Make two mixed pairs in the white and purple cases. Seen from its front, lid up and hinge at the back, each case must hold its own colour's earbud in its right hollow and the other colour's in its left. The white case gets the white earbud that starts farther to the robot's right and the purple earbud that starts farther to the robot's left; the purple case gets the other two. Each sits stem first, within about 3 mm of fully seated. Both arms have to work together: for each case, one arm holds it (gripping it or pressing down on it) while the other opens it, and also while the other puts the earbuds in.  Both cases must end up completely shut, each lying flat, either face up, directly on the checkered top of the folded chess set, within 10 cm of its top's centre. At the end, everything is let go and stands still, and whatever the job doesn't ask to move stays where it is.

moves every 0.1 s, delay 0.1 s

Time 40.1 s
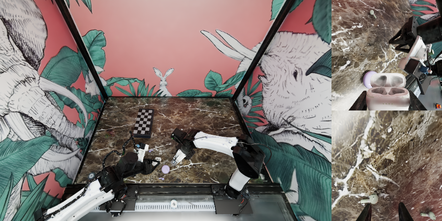C551 R525708329496600506431493572034 L484685312575551541565432467049

R517500495499502489500 L497509495497501502490
R515498496499502492500 L498510496497501503490
R513499495498502493500 L498509497497501502490
R512499495498502494500 L498508497497500502490
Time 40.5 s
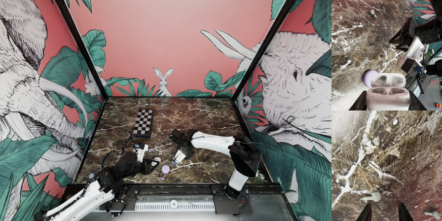C551 R526708329502600507431496572034 L483686311575552541565431467049

R510499495498501495500 L498508497498500502490
R508500496498501496500 L498506498
R505500497 L499503500
R502500499
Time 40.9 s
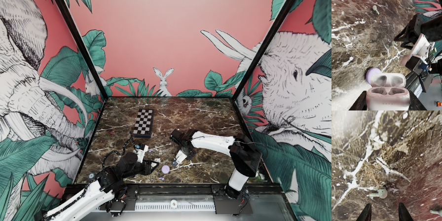C551 R529708328506600506431500573034 L483688311574554540566432468049

hold
hold
hold
R502503502506501495500
R504507504511502489500
